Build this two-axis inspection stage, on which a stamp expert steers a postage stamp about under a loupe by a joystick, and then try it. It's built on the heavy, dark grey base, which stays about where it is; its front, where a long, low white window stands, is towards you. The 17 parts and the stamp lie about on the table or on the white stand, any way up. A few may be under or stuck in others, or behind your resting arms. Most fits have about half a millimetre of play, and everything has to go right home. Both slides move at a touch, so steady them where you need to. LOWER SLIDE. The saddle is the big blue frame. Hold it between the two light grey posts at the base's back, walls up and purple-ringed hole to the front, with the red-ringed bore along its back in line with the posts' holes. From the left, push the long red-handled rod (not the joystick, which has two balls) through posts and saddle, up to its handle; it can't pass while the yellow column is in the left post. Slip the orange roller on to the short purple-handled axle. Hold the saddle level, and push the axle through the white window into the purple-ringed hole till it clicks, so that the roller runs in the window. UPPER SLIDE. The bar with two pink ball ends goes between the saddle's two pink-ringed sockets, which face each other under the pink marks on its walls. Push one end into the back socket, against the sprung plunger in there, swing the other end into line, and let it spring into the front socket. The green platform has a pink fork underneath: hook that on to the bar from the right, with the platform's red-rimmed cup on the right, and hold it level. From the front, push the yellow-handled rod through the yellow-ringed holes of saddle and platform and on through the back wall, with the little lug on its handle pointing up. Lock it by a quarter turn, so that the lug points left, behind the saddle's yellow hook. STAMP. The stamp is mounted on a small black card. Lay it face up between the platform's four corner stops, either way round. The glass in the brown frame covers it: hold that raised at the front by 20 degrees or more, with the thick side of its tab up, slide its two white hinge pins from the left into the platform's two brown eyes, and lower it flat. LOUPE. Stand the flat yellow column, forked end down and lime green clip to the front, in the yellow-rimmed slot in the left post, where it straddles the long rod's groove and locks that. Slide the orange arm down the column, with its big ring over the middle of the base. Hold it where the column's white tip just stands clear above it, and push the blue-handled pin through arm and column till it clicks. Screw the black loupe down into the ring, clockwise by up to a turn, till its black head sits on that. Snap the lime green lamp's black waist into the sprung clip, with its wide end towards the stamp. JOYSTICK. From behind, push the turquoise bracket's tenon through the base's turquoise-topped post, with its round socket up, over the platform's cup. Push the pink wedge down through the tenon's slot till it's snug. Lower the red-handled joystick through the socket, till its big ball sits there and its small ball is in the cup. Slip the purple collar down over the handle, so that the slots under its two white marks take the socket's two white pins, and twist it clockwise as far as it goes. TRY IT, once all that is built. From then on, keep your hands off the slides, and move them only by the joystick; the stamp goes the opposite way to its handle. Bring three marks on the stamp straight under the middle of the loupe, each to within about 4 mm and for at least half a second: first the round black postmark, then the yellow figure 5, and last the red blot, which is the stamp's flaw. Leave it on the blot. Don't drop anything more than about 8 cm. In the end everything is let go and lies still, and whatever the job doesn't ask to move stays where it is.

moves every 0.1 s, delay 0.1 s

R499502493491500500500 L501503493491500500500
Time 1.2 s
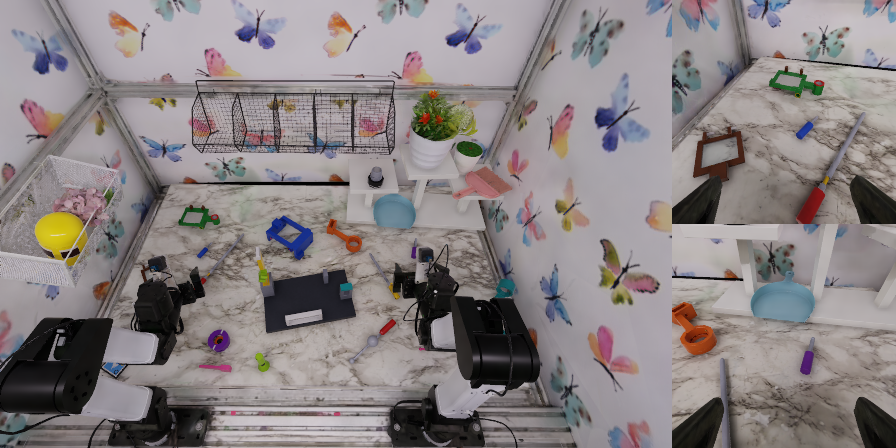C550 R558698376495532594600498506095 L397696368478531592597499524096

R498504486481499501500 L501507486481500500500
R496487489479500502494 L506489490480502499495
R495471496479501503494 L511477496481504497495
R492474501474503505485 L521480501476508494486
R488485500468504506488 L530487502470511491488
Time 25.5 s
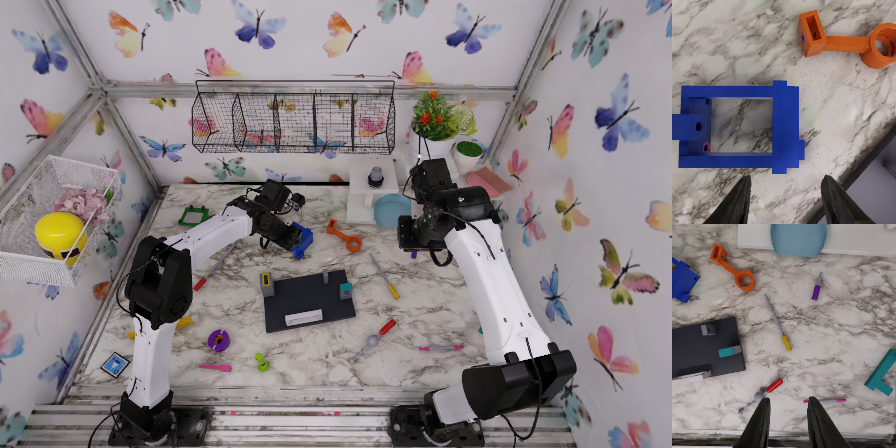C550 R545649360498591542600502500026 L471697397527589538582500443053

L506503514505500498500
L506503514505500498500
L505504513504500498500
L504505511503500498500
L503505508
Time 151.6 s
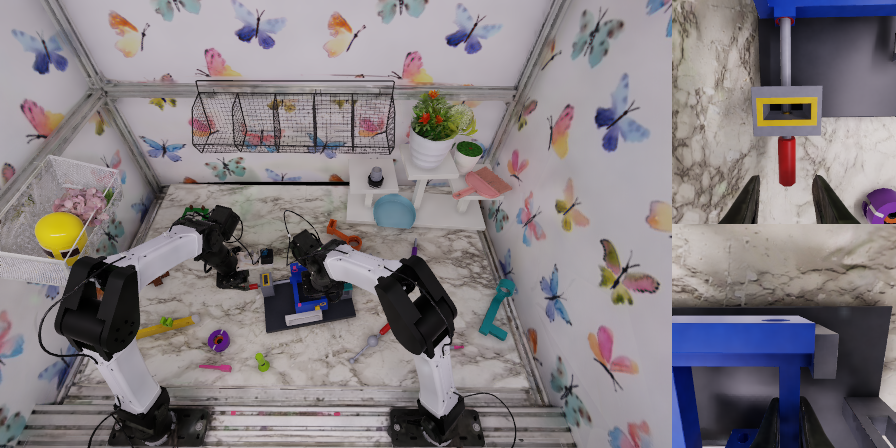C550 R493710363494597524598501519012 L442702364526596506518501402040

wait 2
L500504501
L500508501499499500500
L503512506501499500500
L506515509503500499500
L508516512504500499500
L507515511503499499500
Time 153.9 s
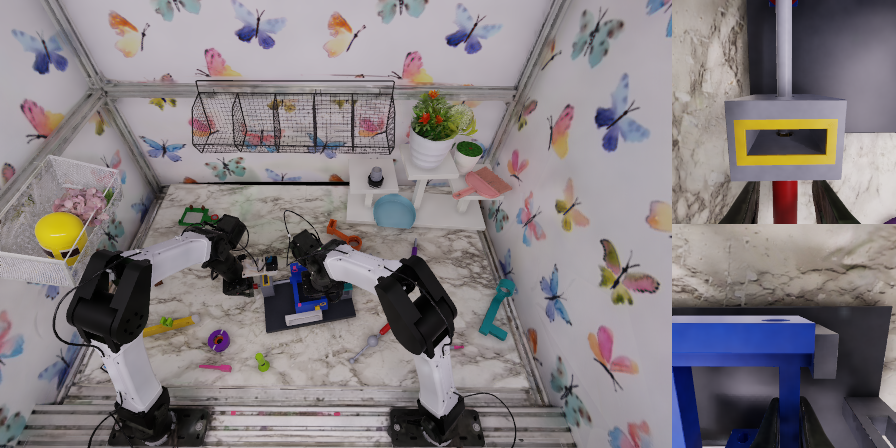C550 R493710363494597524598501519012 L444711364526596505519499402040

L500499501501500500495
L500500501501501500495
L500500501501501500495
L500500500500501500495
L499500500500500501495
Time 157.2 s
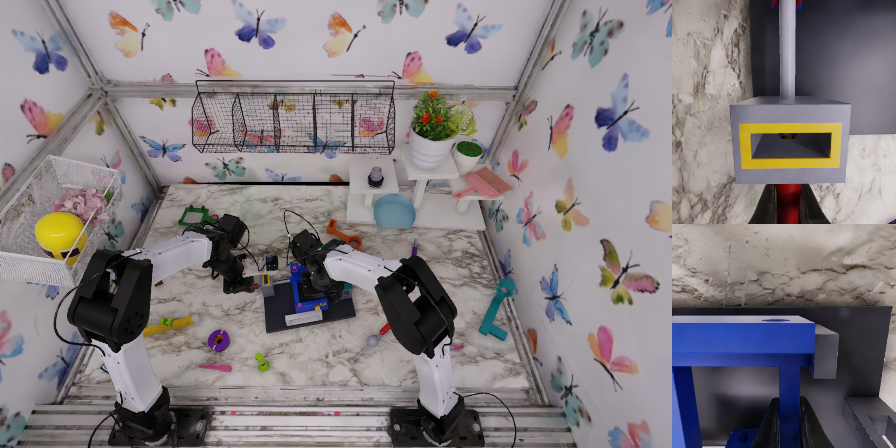C550 R493710363494597524598501519012 L444711364526596505519500402015

L523494508503502494500
L524494508503502494500
L527492509504502492500
L529491510505502491500
L531490511505503490500
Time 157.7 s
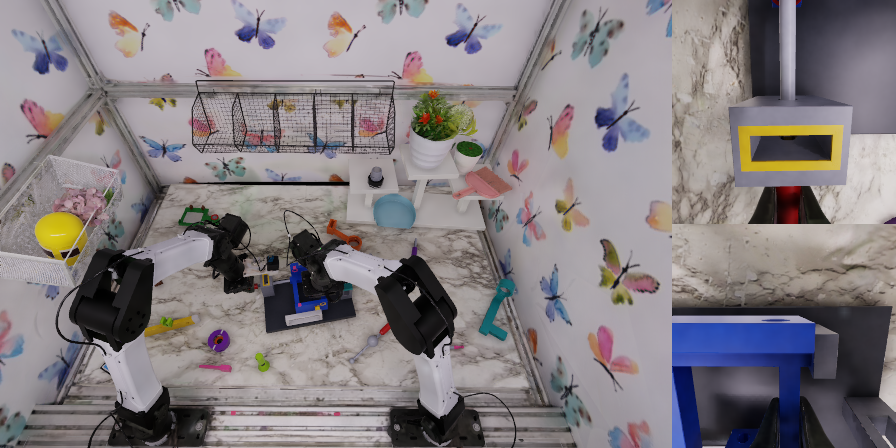C550 R493710363494597524598501519012 L444711364524597504519500402015

L531490511505503490500
L531491511505503489500
L528491511505502490500
L525492510505502491500
L522493509504501492500
L520494508504501493500
L517495507503501494500
L516496507503500495500
L514497506502500496500
L511498504502500497500
L510498504502500497500
L510498504502500497500
L510498504502500497500
L510498504502500497500
L510498504502500497500
L510498504502500497500
L510498504502500497500
L510498504502500497500
L510498504502500497500
L507499503501500498500
L504499502501500499500
L502499501
L499500500500500500500
L497500499500500501500
L495501498
L495501498
L495501498
L496501498
L496501498
L496501498
L496501498
L496501498
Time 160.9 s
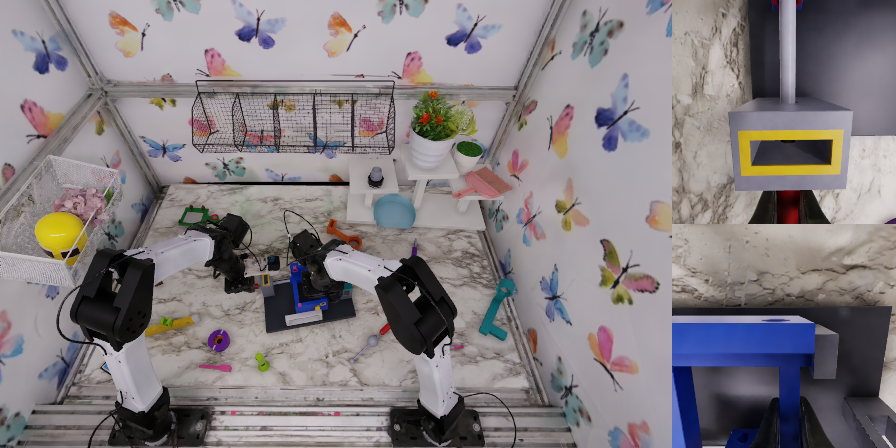C550 R493710363494597524598501519012 L444711364524597504519500402015

L496501498
L500500499
L503499499
L504499499500501500500
L506498501501501499500
L509498502
L510497502501501498500
L512497504502501497500
L515496505502502496500
L516495505503502496500
L518495506503502495500
L521494507503502495500
L521494507503502494500
L524494507503502494500
L527494508503502494500
L526494508503502494500
L524493508502502493500
L525492508503503492500
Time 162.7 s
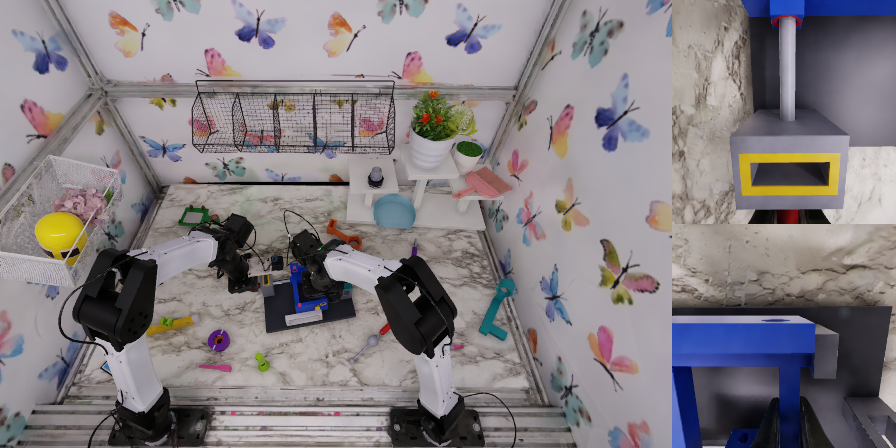C550 R493710363494597524598501519012 L446711365523597506519501402015

L526491509503503491500
L526491509503503491500
L526491509503503491500
L523492508503503492500
L520493508502502493500
L518494507502502494500
L515495506501501495500
L512496505501501496500
L512496504501501497500
L509497503500501498500
L506499502500500499500
L505499502
L505499502
L506499502
L506499502
L506499502
L506499502
L505499502
L505499502
L505499502
L505499502
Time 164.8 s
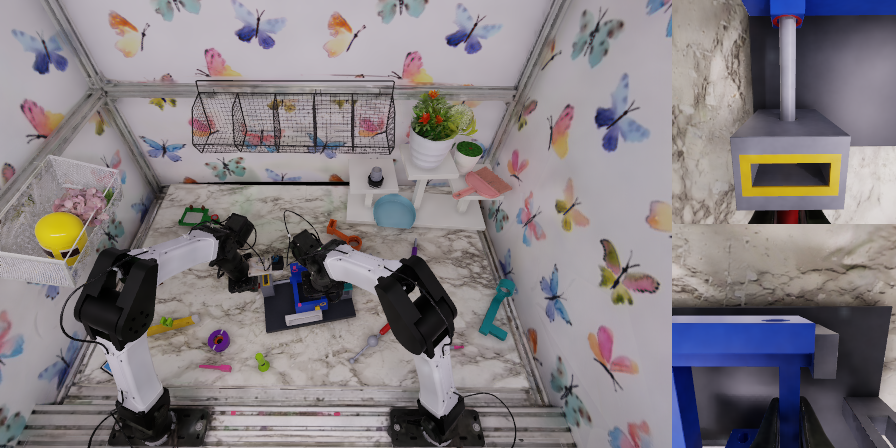C550 R493710363494597524598501519012 L446711365523597505519500402015

L505499502
L505499502
R495500499 L502500501500500499500
R489500497 L500502500
R485499499502500501490
R482498501503500502490
R482498503503500502490
R484497505503500502490
R487497505503500502490
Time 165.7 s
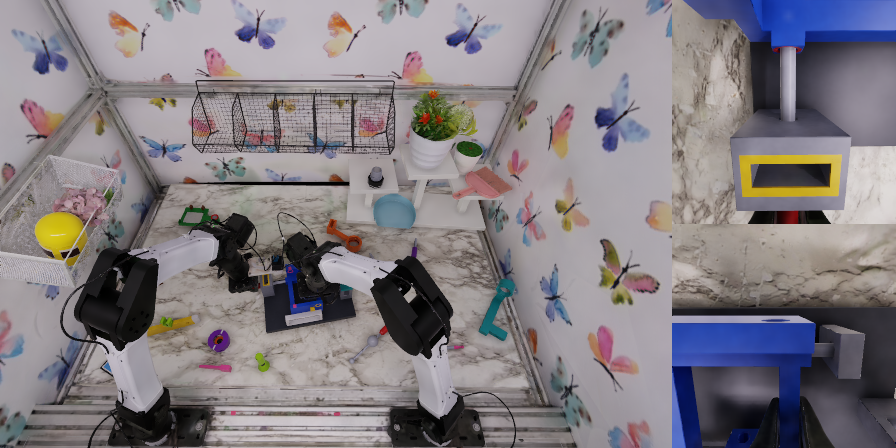C550 R490710362494596526598501519012 L446711365523597505519501402015

R490499503504500502490
R493500502505500502490
R495502499505500501490
R496502499505500501490
R497502499504500501490
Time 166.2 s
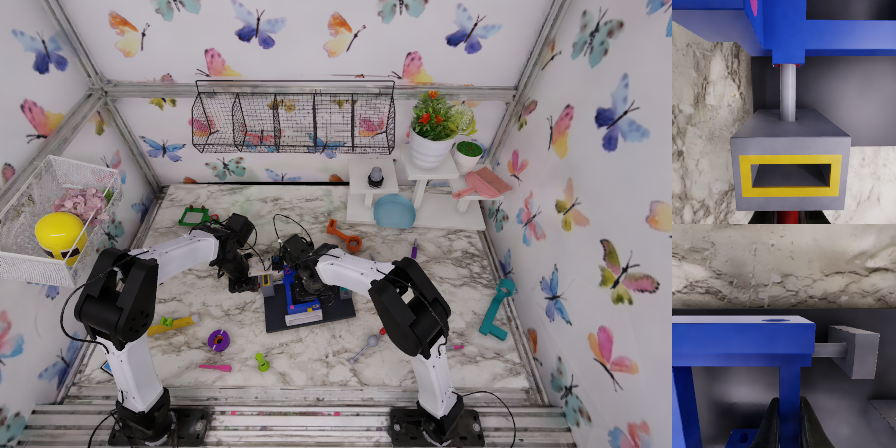C550 R488710362493596528598501519012 L446711365523597505519500402015

R498502499
R498501499
R498501499
R499501499
hold
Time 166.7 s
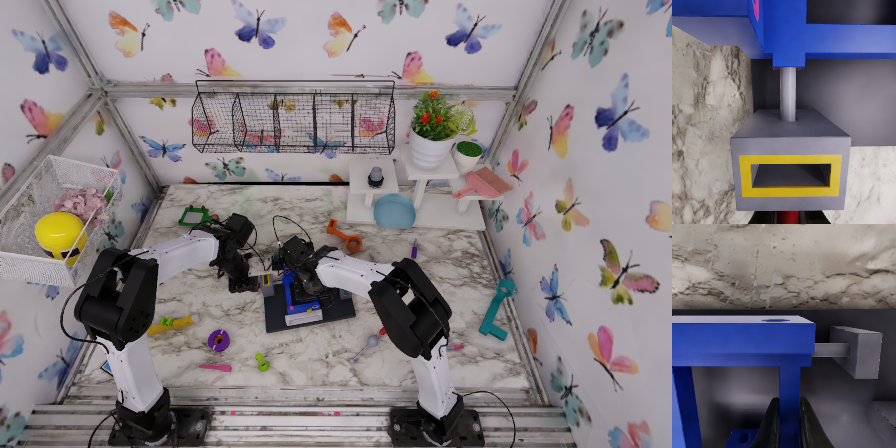C550 R488711362493595530598501519012 L446711365523597505519500402015

hold
hold
hold
L500501500500500500514
L500501500500500500512
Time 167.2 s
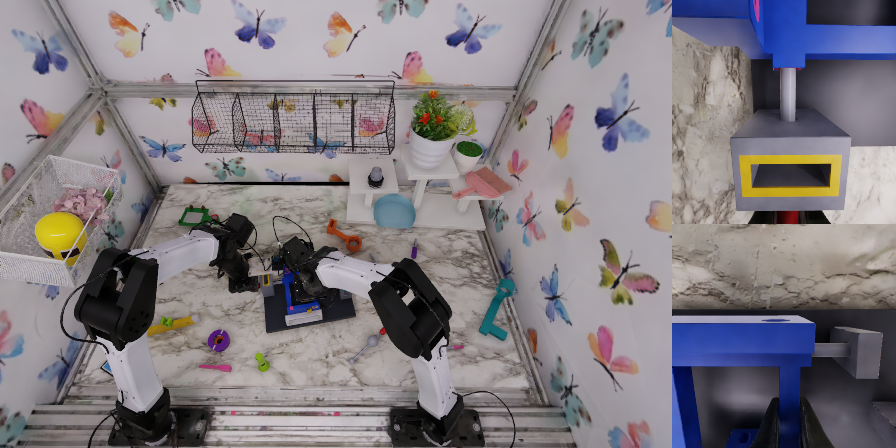C550 R488711362493595530598501519012 L447711365523597505519501402018

L497501498499500501507
L494501495
L495501495
L495501495
L495501495
L495500496
L496500497
L496499498
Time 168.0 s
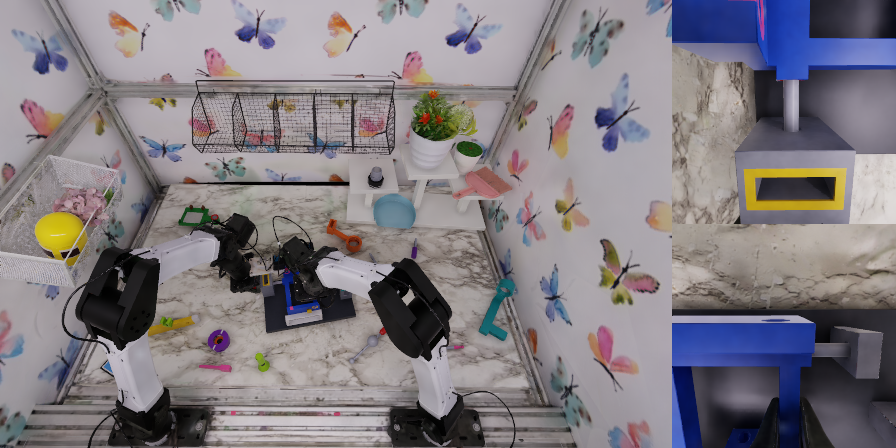C550 R488711362493595530598501519012 L448711365524597506519501402027

L497499499
L498499500
L499499501
L499499501
L499499502
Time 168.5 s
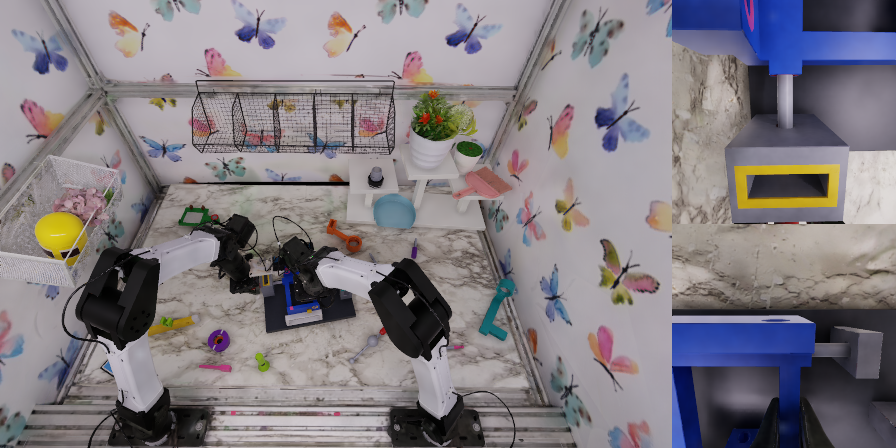C550 R488711362493595530598501519012 L447711365524597505519500402027

L499499501
hold
R499501499501500500514
R499501499501500500514
R499501499501500500512
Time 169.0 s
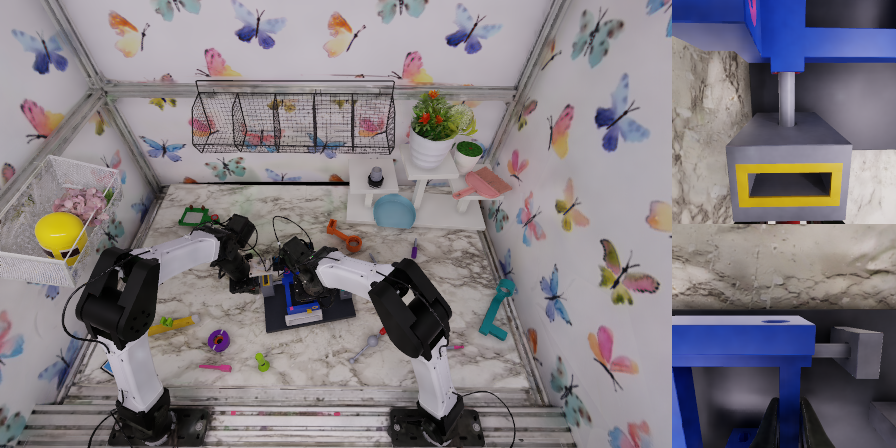C550 R487711362492595531598502519018 L447711365523597505519500402027

R502501497
R504501496
R504501497
R504501497
R503501497
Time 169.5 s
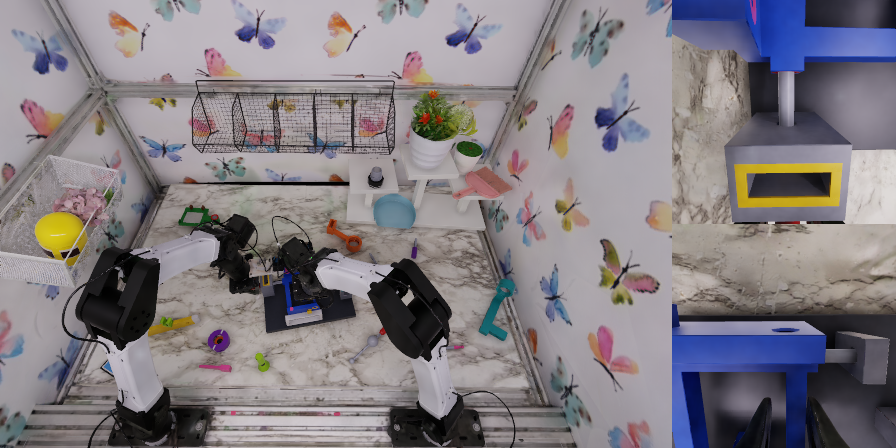C550 R487711363492594532598502519024 L447711365523597505519500402027

R503500497 L501498501
R502500498 L501498501
L500498501
hold
hold
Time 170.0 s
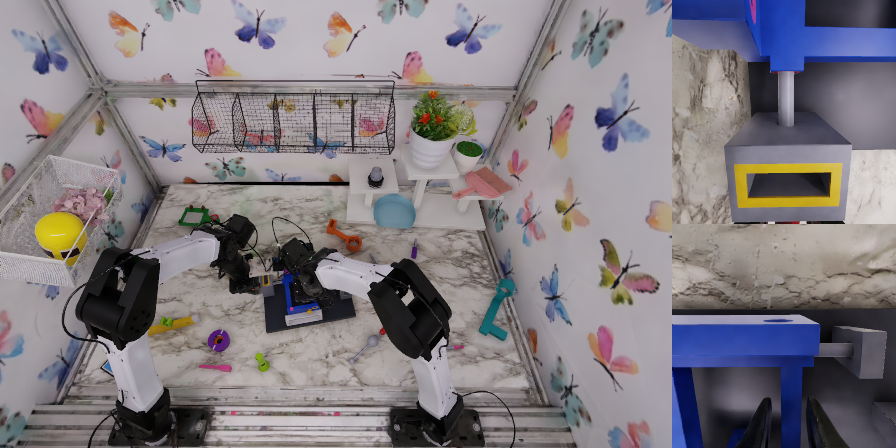C550 R487711362493595531598501519024 L447711365523597505519500402027

hold
hold
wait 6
R504490493498500499500
R509482486497500497500
R505474489499500499500
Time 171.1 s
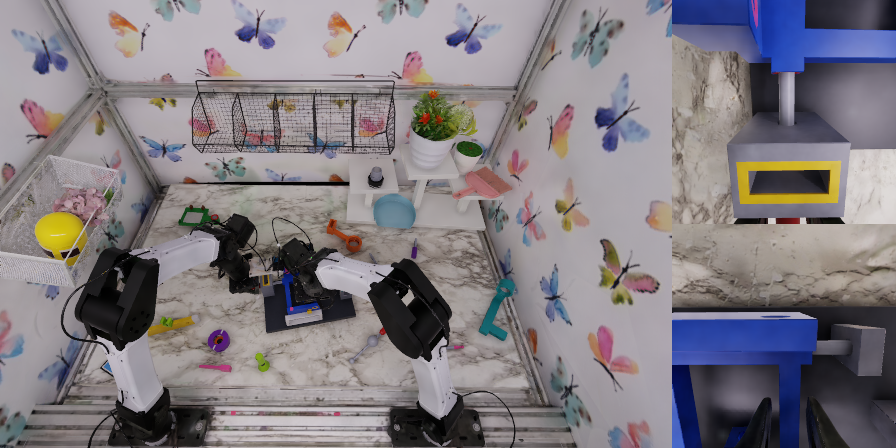C550 R488711361494595530598500519024 L447711365523597505519501402027

R498470495502500502500
R496478500503500503500
R495486503502501502500
R496492504
R497494504
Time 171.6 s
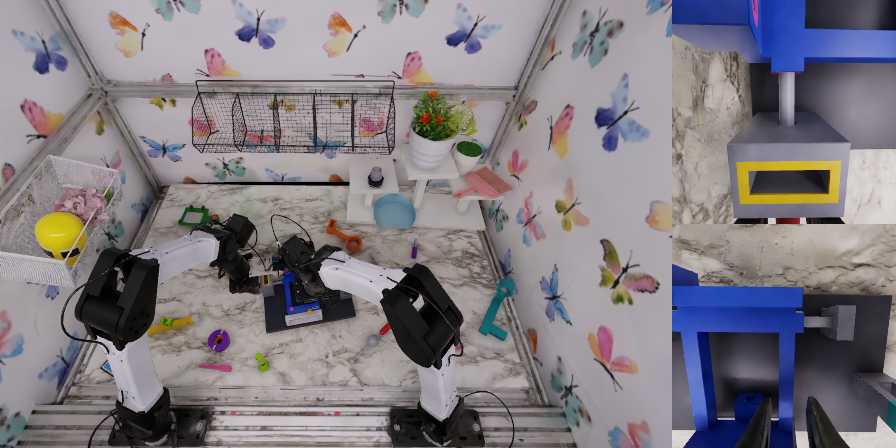C550 R489704358494595530598500521024 L447711365523597505519501402027

R496494504
R496495504
R496495504
R498498503
hold
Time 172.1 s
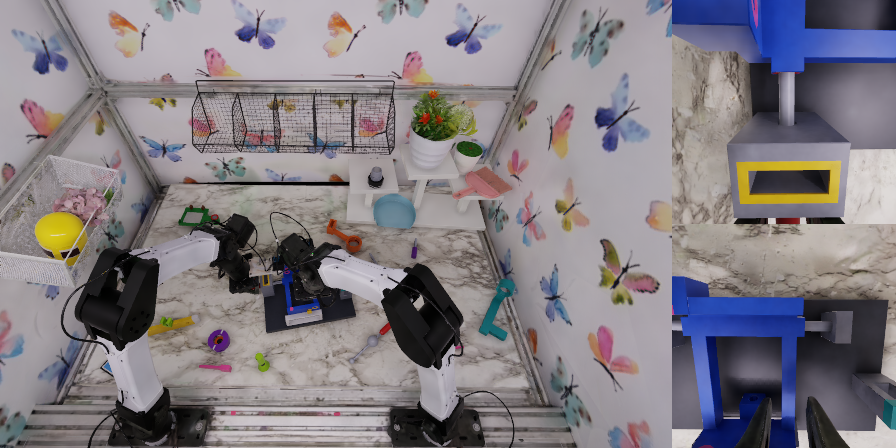C550 R488702359493595531598501520024 L447711365523597505519501402027

R500502500
R500502500
R500502500
hold
hold
hold
R500502500
R500502499
R500502500
R500502500
R500502500
R500502500
R501502499
R500502500
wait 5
R513491508500500499506 L499492496498500498500
R526483516499500497506 L497484492497499497500
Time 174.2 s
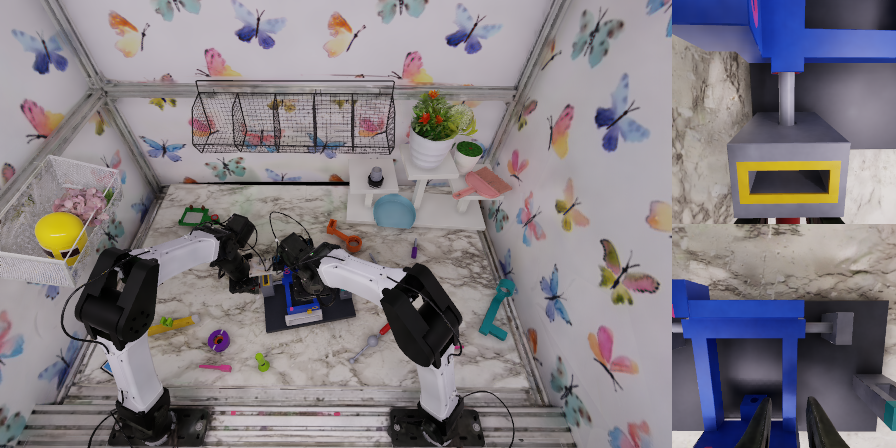C550 R488702359493595531598501520026 L447711365523597505519501402027

R540472533502504499511 L499474494498498490500
R551463549506507501508 L500468499500497484500
R557465556510508504508 L498462505504495476500
R558466557513508505500 L497460508508493469500
R561476552514508505500 L492455503510492464500
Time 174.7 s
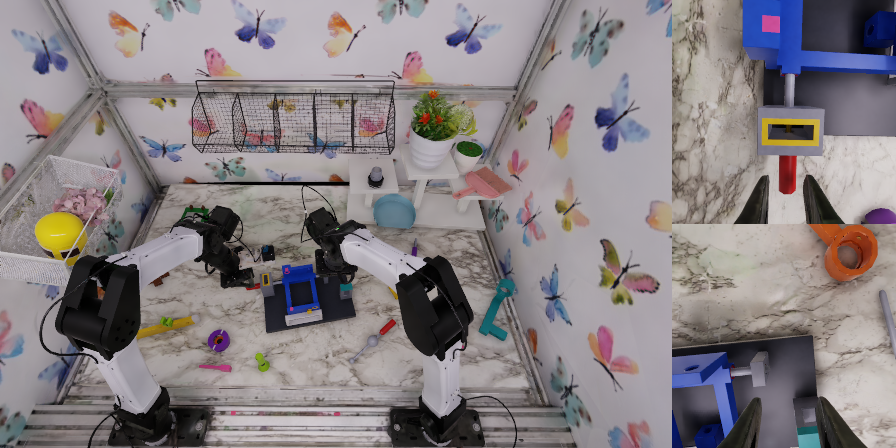C550 R505697375498594534600499508040 L445700365537592509524499403027

R563486548514508504500 L488453497511492461500
R567497539512507502500 L485451493513493463500
R570503533511507501500 L483450490515494464500
R572504527511507501500 L484465488511495475500
R573502524511507500500 L485480488507495483500
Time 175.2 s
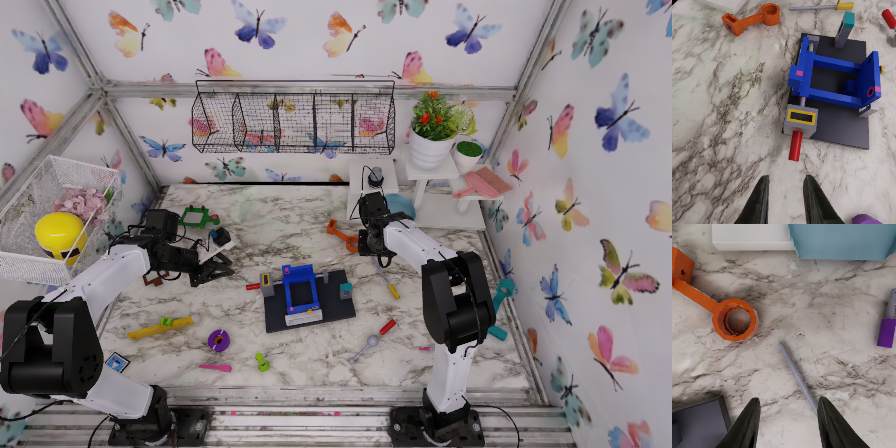C550 R535698391505590543600499490041 L434683364568567530540501408027

R572501517511508500500 L493510481491494499507
R571500513511509500500 L498534472477491511507
R549508507507506501500 L501546461469490522515
R529514504503503502500 L500552451466490529512
R510509504 L493548446469491534518
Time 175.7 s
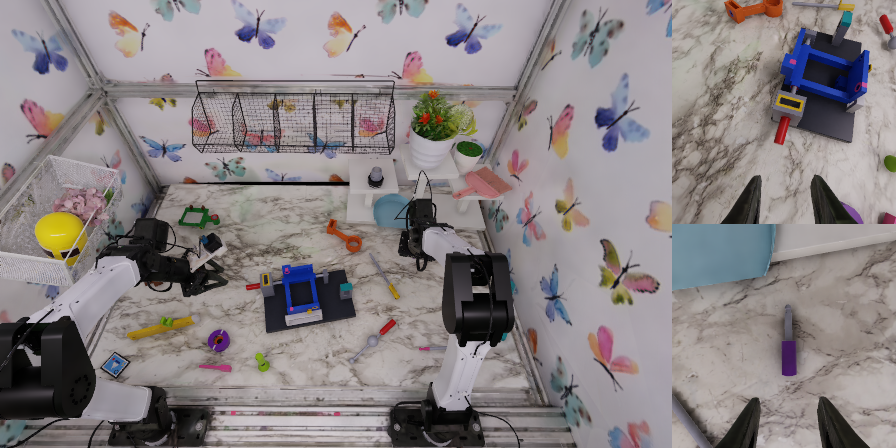C550 R562705394514588546597498474041 L432684358565570529546495411038

R499508502501498502500 L484544446473492537512
R498507500 L476537447477493540517
R499505499 L470531448480494542512
R499504499 L469523458488496540517
R499504499 L470517466494498538512
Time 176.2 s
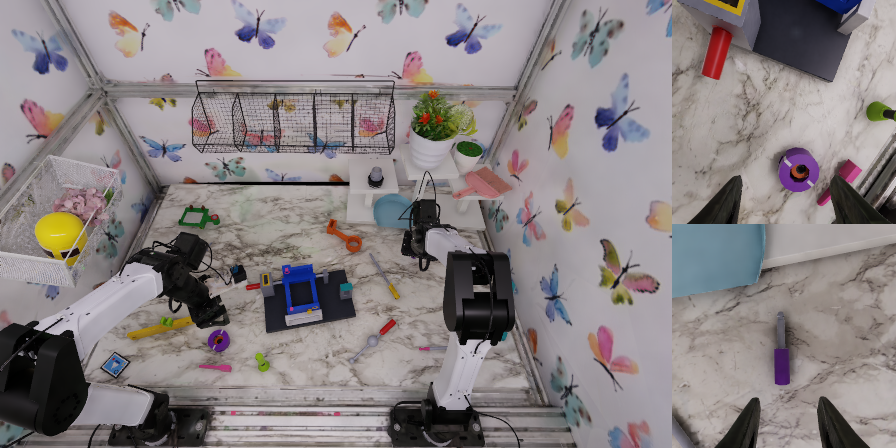C550 R565706395514587547596499473041 L432697338524597506551492415069

R499504499 L480520475496500525508
R499503499 L489525480496502514500
L492522487496500507500
L494515494497499504500
L497508499499499503500
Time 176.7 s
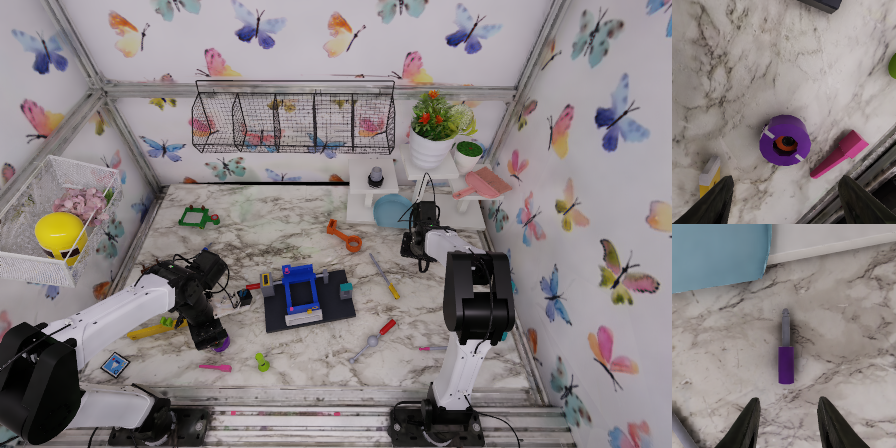C550 R564707395512587547597500475041 L428702330502600501549500413078

L497508498499499503500
L496508497498499504500
L496508497498499504500
L496507496498499503500
L497506497498499502500
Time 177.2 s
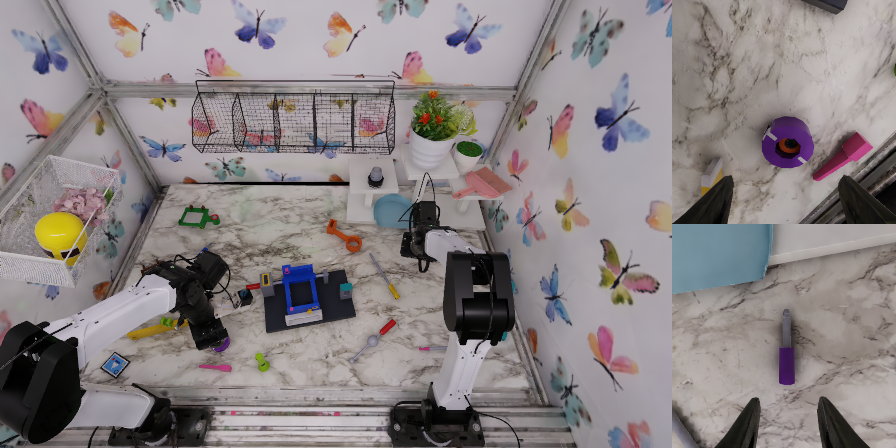C550 R564707395512587548597501475041 L428703330501600502549501413078

L498503498
hold
hold
hold
L503509506503500499500
L506518513506500497500
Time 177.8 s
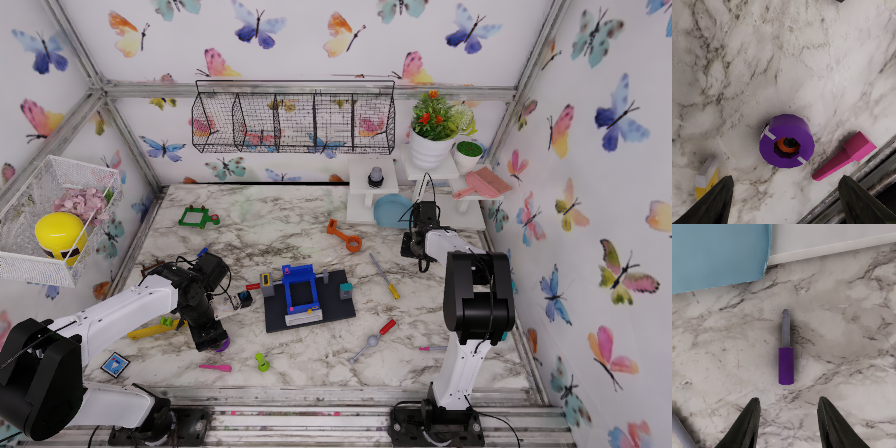C550 R564707395512587548597501475041 L427704330499600500550501413078

L503523506503500499500
L500521499500501500500
L500511498
L503509505502501499500
L506509511504501498500
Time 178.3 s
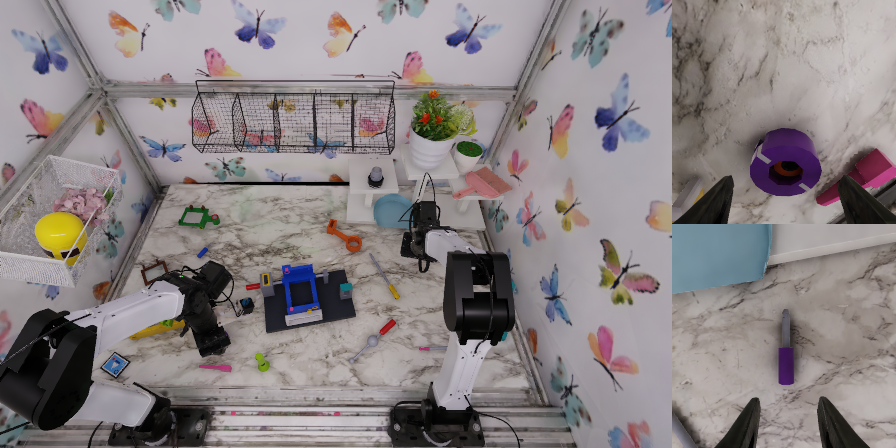C550 R564707395512587548597501475041 L427712329499600500550501413078

L506511512505501498500
L505508510505501498500
L503506505503500499500
L501505502501500500500
L499506498499500500500
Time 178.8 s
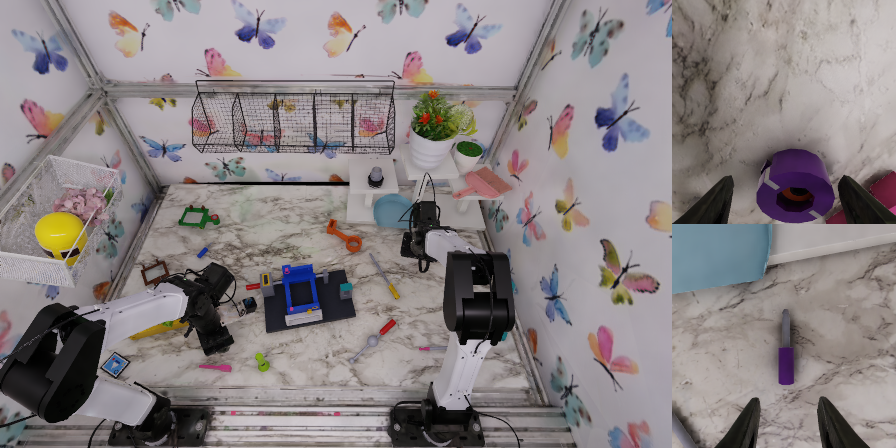C550 R564707395512587548597501475041 L428716331501600504550503413078

L498507495498500501500
L498506494497500501500
L499505496
L499503498
hold
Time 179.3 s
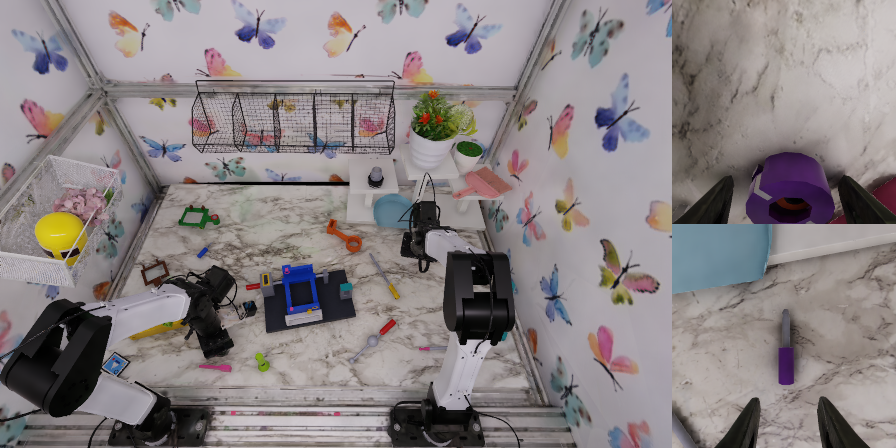C550 R564707395512587548597501475041 L427718330499600501550501413078

hold
hold
L500500500500501500460
L500500500500501500460
L500500500500501500460
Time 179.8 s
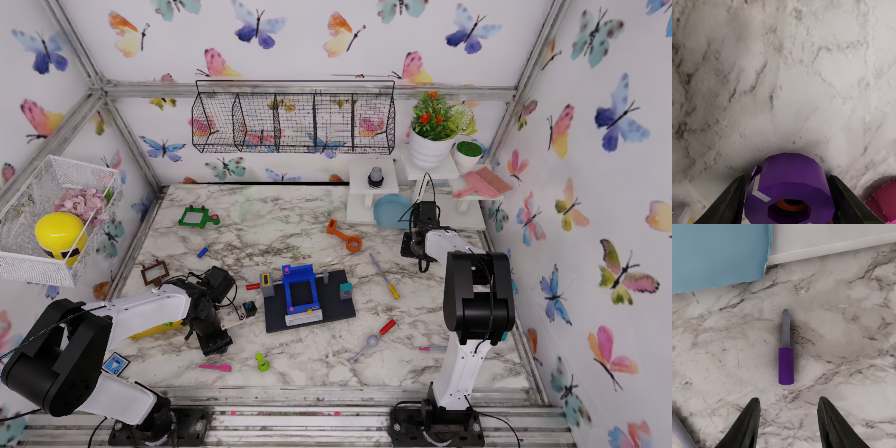C550 R564707395512587548597501475041 L427718330499600501550501413061

L500500500500500500460
L500500500500500500460
L500500500500500500460
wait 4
L496490491496500502490
L493481483492500503490
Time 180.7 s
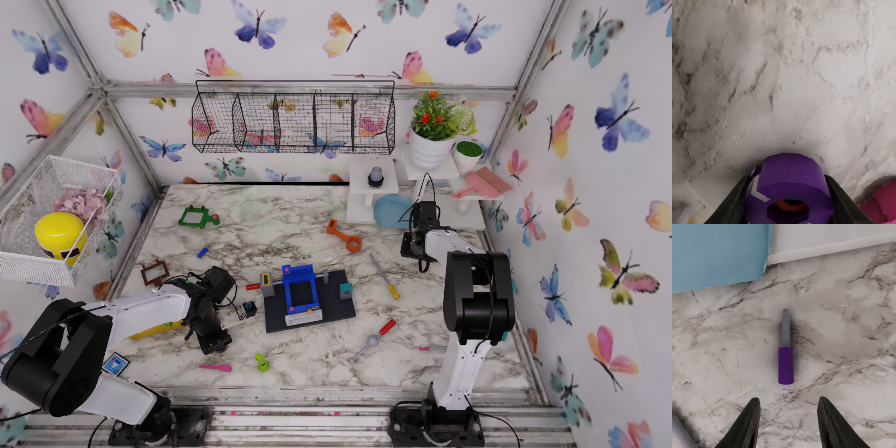C550 R564707395512587547597500475041 L427718330499600501550501413052

L498467487493501503490
L506454497496502502490
L529452513500505500490
L545455520501507500490
L557463517499510501490
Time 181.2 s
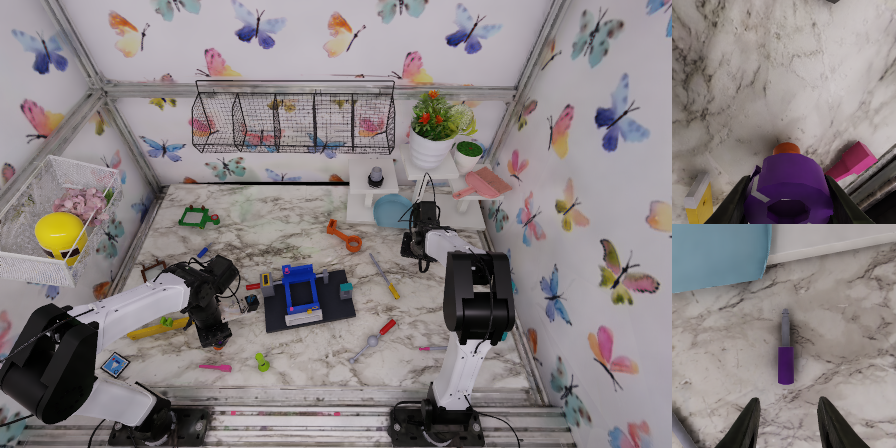C550 R564707395512587547597500475041 L432706331497600498545499411052

L560469512497510502490
L562472503497510502490
L563473498497510502490
L567477493499510501490
L570481490500510500490
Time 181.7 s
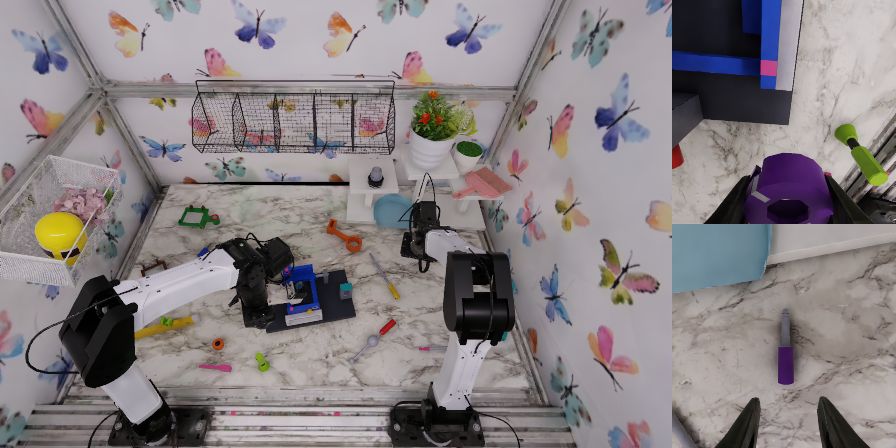C550 R564707395512587547597500475041 L460695336498600500527500404052

L573493485501511498490
L575503483502511496490
L570520479502510495490
L568532478502510494490
L556540478502508495490
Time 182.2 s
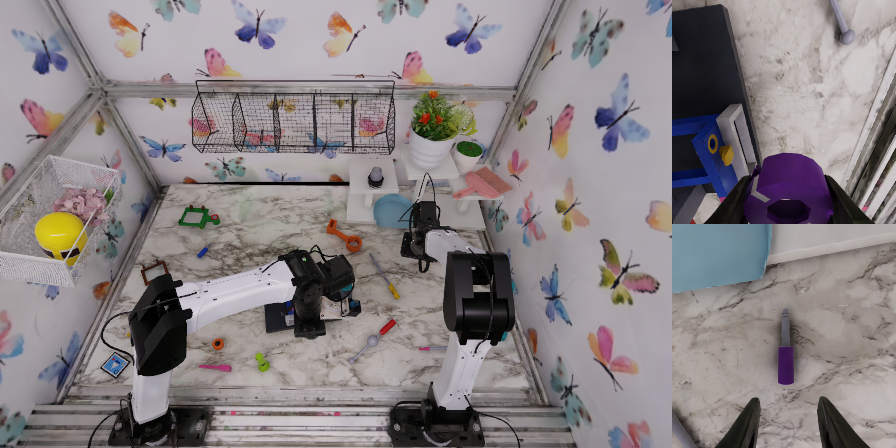C550 R564707395512587547597500475041 L488695330500600502509502400052

L550542481501506495490
L528536487500503498490
L509530492499500501490
L501516498
L499508499
